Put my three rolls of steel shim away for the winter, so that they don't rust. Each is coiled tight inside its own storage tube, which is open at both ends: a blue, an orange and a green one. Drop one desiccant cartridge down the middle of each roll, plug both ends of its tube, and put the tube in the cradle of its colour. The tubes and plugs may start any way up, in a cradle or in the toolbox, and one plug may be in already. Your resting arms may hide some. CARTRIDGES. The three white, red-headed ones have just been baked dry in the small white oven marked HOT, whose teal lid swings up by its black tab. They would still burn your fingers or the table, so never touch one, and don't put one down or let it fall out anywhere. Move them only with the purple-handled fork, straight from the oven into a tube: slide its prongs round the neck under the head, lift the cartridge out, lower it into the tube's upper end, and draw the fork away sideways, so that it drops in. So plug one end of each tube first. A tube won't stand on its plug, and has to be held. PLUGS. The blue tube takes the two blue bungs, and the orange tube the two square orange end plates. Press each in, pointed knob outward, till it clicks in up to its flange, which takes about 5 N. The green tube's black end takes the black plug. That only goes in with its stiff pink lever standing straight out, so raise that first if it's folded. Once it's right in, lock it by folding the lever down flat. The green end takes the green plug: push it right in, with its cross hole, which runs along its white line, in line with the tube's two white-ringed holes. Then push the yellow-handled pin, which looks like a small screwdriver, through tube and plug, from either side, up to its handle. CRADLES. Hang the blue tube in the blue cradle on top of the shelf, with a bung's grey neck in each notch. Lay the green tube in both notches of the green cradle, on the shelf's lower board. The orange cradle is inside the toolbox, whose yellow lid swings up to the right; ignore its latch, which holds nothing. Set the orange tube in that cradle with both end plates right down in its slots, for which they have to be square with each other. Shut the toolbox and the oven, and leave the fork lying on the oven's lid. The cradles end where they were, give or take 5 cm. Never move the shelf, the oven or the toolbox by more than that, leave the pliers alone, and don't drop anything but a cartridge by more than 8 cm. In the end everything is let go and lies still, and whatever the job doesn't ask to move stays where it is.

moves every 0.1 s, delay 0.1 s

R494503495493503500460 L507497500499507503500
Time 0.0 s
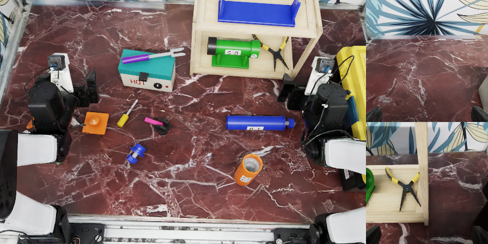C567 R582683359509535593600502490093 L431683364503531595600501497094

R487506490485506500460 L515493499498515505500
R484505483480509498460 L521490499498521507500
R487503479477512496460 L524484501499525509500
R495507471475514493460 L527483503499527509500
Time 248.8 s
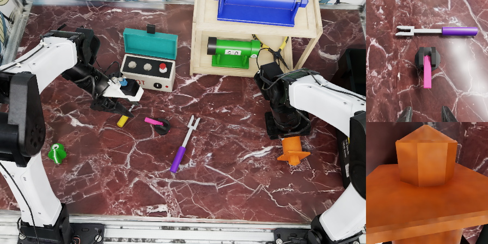C567 R574703325536593498593464501045 L471690338567571476464503407033

R513502510505501491490
R513500510505501491490
R513499509505501491490
R513499508505501491490
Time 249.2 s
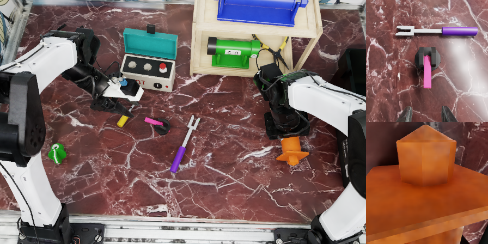C567 R574704325536593498593464501045 L471690338567571476464503407033

R513499508505501491490
R512499507504501492490
R510499506503501493490
R508498505502501495490
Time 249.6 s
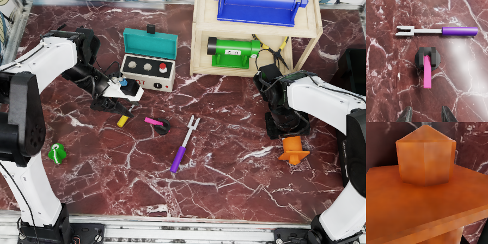C567 R576704326540592500592460500045 L471690338567571476464502407033

R505498503502501497490
R503498502
R501498502
hold
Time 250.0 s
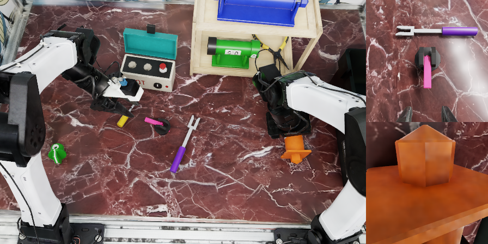C567 R577704327543590501590457498045 L471690338567571476464502407033

hold
hold
hold
R499499500500500500520
R499499500500500500520
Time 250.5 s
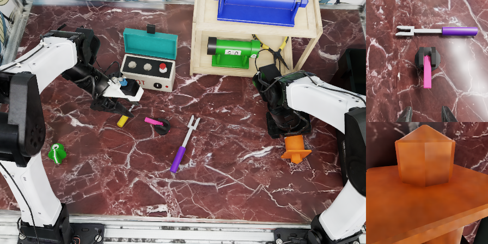C567 R577704327543590501590457498045 L471690338567571476464502407033

R500499500500500500518
hold
hold
R498500500
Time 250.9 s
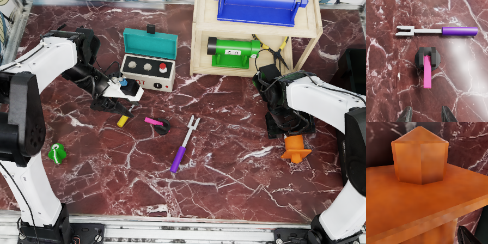C567 R578704327544590502590456498064 L471690338567571476464502407033

R498500500
hold
R498500500499500509500
R498501499499500517500
R496501500499500524500
R494503499499498527500
R490506497498496528500
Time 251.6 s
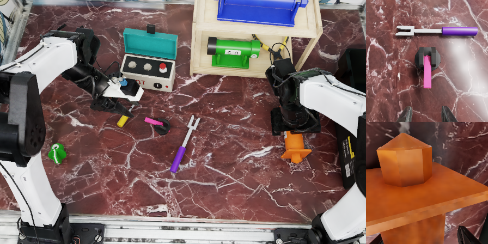C567 R579703328531595501595469495064 L471690338567571476464502407033

R489507496498495528500
R488506497499495529500
R487505497500495529500
R488504498500495522500
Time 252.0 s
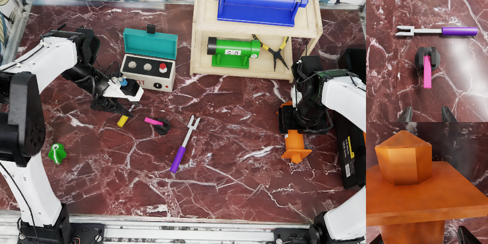C567 R578704327505600500600495494064 L471690338567571476464502407033

R489503499501495514500
R490502499501495508500
R492503499501496505500
R495503499501497504460
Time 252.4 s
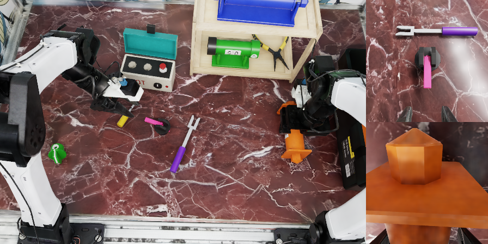C567 R577704327493600500600507496064 L471690338567571476464502407033

R496503499501498503460
R497502499501498502460
R498503499501499501460
R498503499500499501460
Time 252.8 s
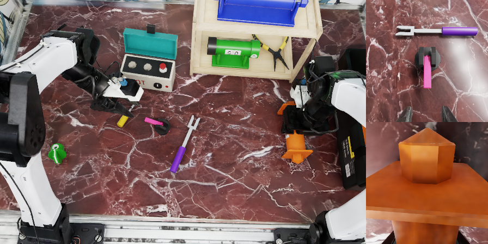C567 R576704327491600501600509498046 L471690338567571476464502407033

R498504499
R499506499
R499506499
R499507498
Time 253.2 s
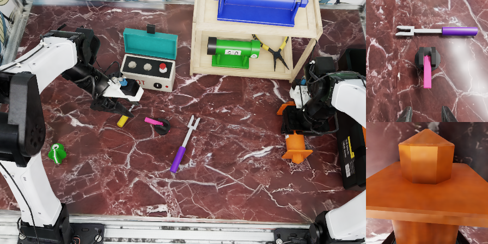C567 R576704327491600502600509498046 L471690338567571476464502407033

R499507497
R499507497
R499507497
R499507497
R499507497
R499507497
R499507497
R499507497
R499501497
R499496497
R499487497
R500478499
R504459500
R509442503501501499490
R519430504502502498490
R526427500502503496490
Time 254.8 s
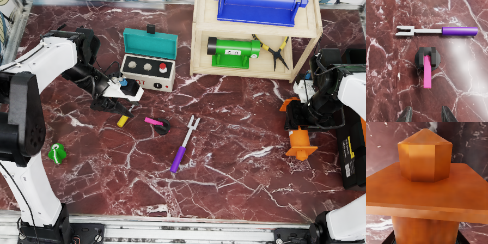C567 R577695328490599502599510498046 L471690338567571476464502407033

R527439491499503496490
R525451486497502495490
R522460483496501495490
R521463485497500495490
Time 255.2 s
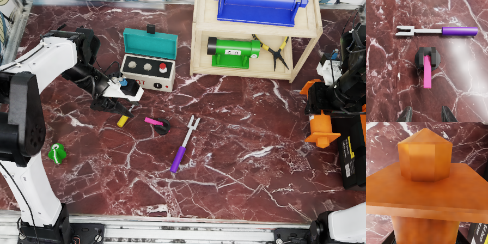C567 R584678329491599505599509495046 L471690338567571476464502407033

R521463487499500494490
R521463489501500494490
R522463488501501493490
R524464488501501493490
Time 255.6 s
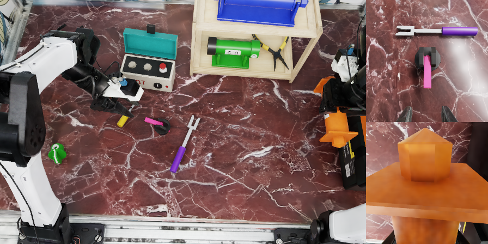C567 R590670327494600504600506494046 L471690338567571476464502407033

R526466488501501493490
R527467488501501492490
R534470489501501491490
R540472490502501491490
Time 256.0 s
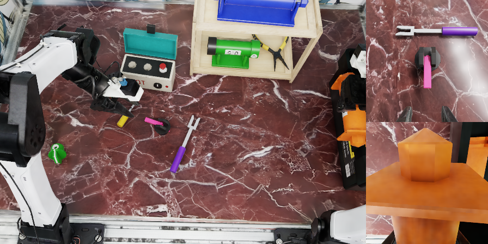C567 R597664325498600505600503492046 L471690338567571476464502407033

R545481493501499491490
R546490496500498491490
R542503499499495494490
R539512504498494496490
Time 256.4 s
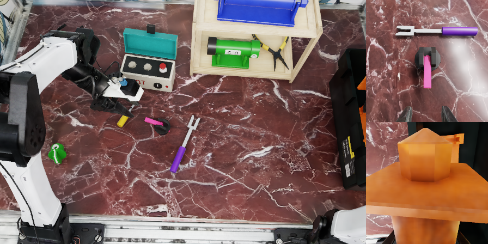C567 R610661322503600506599497490046 L471690338567571476464502407033

R532519506499494498490
R524524506499494500490
R512530504500495502490
R505533504501497503490
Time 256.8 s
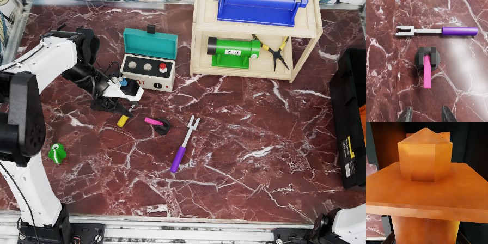C567 R619668322502600503600498494046 L471690338567571476464502407033

R500535505502498503490
R500532507503499503490
R502527509503500502490
R504516509503500501490
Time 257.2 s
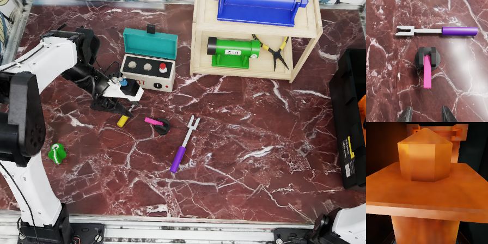C567 R618680321497600502600503497046 L471690338567571476464502407033

R504513508503501501490
R503511506
R501512504501501501490
R501511504
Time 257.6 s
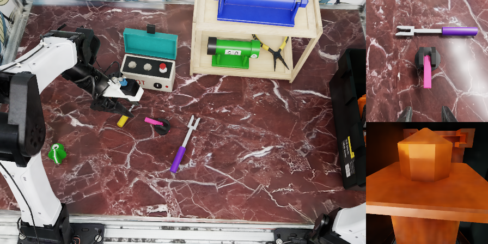C567 R618686322496600505600505497046 L471690338567571476464502407033

R501509504500501502490
R501508503
R501508502
R501508501
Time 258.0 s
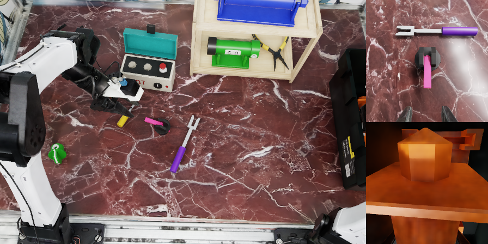C567 R617689322494600505600506497046 L471690338567571476464502407033

R501507502500500501490
R501504502
R502501502
hold
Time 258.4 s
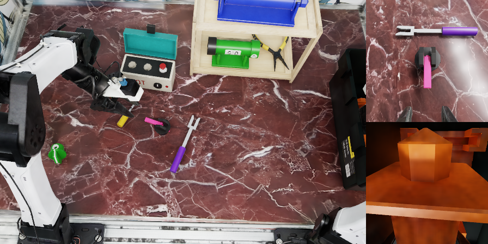C567 R617691323494600506600507497046 L471690338567571476464502407033

hold
hold
hold
hold
R501498500
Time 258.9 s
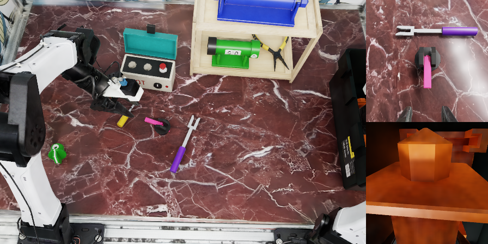C567 R617692323493600506600507497046 L471690338567571476464502407033

R500497501
R500497501
R500497501
R500497501
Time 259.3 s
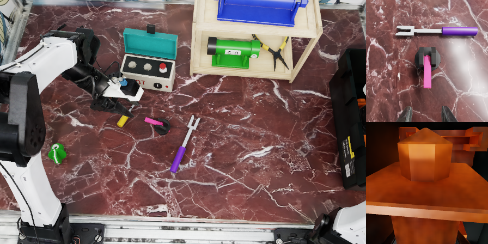C567 R617692323493600505600507497046 L471690338567571476464502407033

R500498501
hold
hold
hold
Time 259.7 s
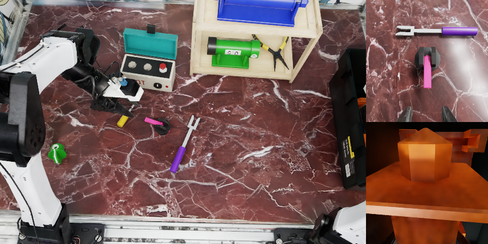C567 R618691323493600505600507497046 L471690338567571476464502407033

hold
R502501504
R504503507
R504503507
R504503507500501500490
R504503508
R505502509
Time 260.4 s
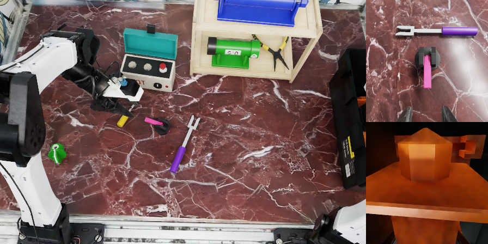C567 R619692324492600505600508496046 L471690338567571476464502407033

R505503509
R505503509
R505504509501500500490
R503503507
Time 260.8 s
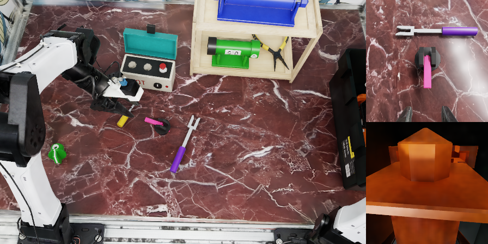C567 R620693327492600504600508496046 L471690338567571476464502407033

R502502505
R501500504
R501500504
R501500504
R501500503
R501500503
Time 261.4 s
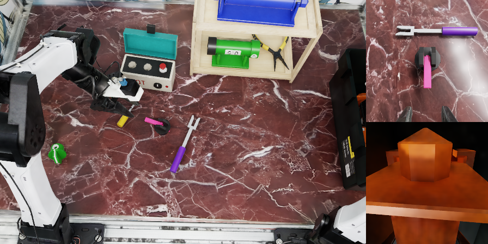C567 R621693327492600504600508496046 L471690338567571476464502407033

R501501502
hold
hold
hold
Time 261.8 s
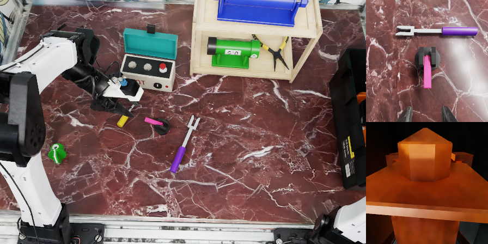C567 R621693328493600506600508496046 L471690338567571476464502407033

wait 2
R499502499499500501490
R499503499
R499504498498500501490
R499504499
R500504499498500501490
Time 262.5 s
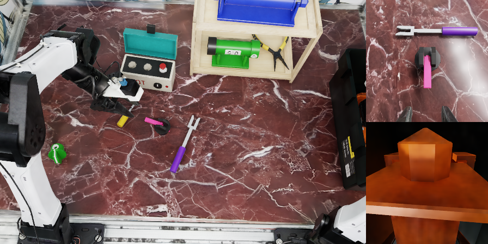C567 R621694328492600505600509496046 L471690338567571476464502407033

R500503498
R500503498
R499502499499500501490
hold
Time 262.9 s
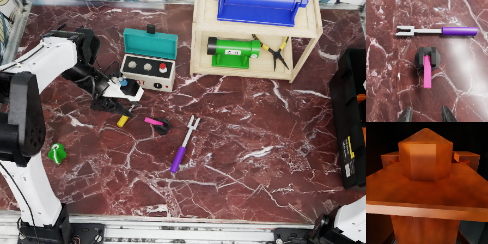C567 R621696328491600503599509496046 L471690338567571476464502407033

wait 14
R500502498499500500490
R499504498498500501490
R499506498
R499507497497500501490
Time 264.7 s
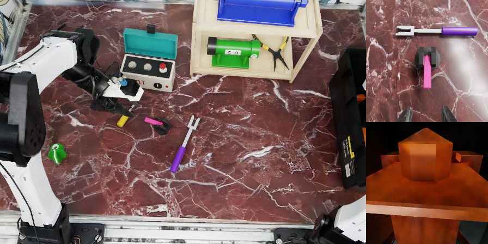C567 R620696328490599503599510496046 L471690338567571476464502407033

R499508498
R500508498
R500509499500500500490
R500509499
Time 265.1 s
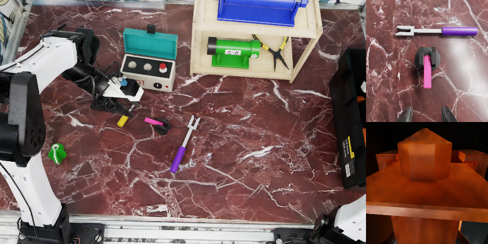C567 R620698328489599501599511495046 L471690338567571476464502407033

R500511499501500499490
R500512498
R499512498
R500511499
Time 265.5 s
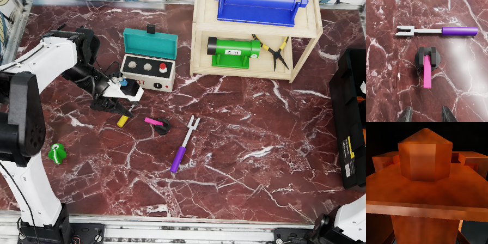C567 R620699328489599502599511496046 L471690338567571476464502407033

R500510498
R499509497
R499508497
R499508497
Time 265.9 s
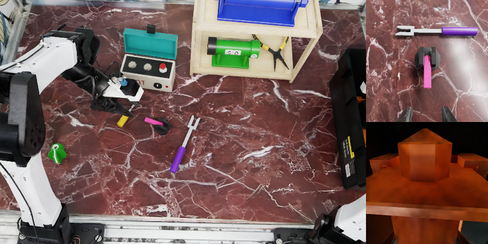C567 R621699328490599502599510496046 L471690338567571476464502407033

R499508497
R499507498
R500504499
R500502499
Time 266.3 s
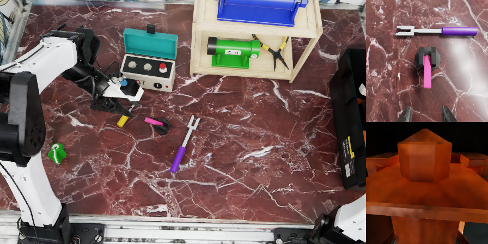C567 R620701328490599502599510496046 L471690338567571476464502407033

R499502499
R499502499
R499502499
R499502498
R499502499
R500501499
R500501499
R500501499
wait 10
R500500499
R500500499499500500514
R500500499499500500511
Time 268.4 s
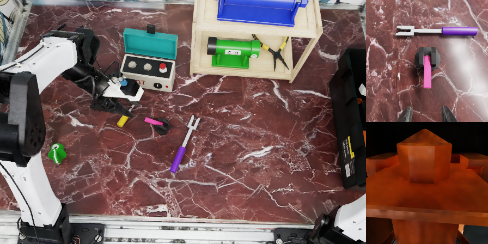C567 R620701328490599502599510496046 L471690338567571476464502407033

R500500499499500500510
R501496500
R501494501
R501494501
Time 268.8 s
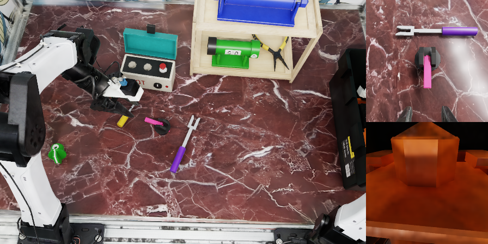C567 R620703327489599500599511495056 L471690338567571476464502407033

R502490501
R502486501
R502477502
R503469505503500499500
R504453506504500496500
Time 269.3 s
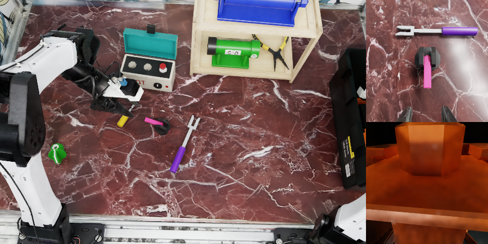C567 R620701326488599499599512495056 L471690338567571476464502407033

R503442504503499494500
R501435501502499488500
R501434498500500483500
R495436492500499483500
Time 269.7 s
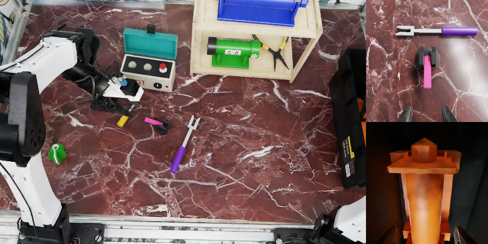C567 R622685329496600502600504496056 L471690338567571476464502407033

R495437488500498484500
R492438478504495488500
R488438473508492492500
R488437474514490493500
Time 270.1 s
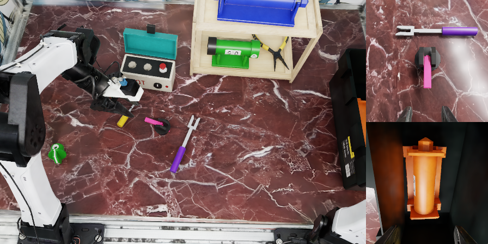C567 R619666326510599505600490499056 L471690338567571476464502407033

R490436481518488493500
R497438494520489491500
R502440503521491491500
R510443512522494490500
